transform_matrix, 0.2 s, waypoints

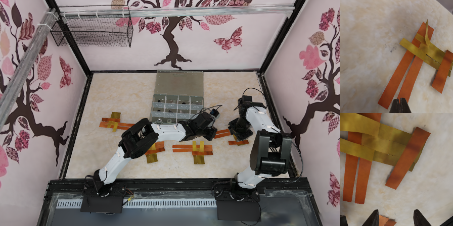R 256 -321 85, -4 2 -100, -85 -53 2, 37. L 304 -228 51, 34 -69 -63, -71 -63 32, 0. Camera -180 -25 995, 53 3 -85, 3 -100 -2
right matrix: 0.528 -0.848 -0.039 0.256 -0.848 -0.529 0.022 -0.321 -0.039 0.022 -0.999 0.085; gripper: 0.037
left matrix: 0.621 -0.706 0.340 0.304 -0.340 -0.634 -0.694 -0.228 0.706 0.316 -0.634 0.051; gripper: 0.000

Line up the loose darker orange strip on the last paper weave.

right matrix: 0.095 -0.995 -0.010 0.260 -0.995 -0.095 0.007 -0.326 -0.008 0.010 -1.000 0.075; gripper: 0.038
left matrix: 0.623 -0.673 0.399 0.314 -0.291 -0.673 -0.680 -0.227 0.726 0.307 -0.615 0.039
